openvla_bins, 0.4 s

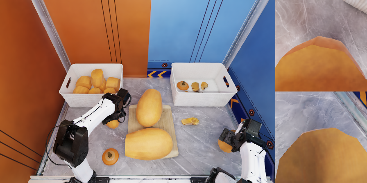R 499 265 797, 28 29 92, 80 47 -38, 90. L -152 150 873, -28 39 88, 86 -31 41, 88. Camera 873, -1 -65 -76

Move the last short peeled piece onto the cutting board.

98 112 126 124 114 121 158 114 105 113 126 135 138 158
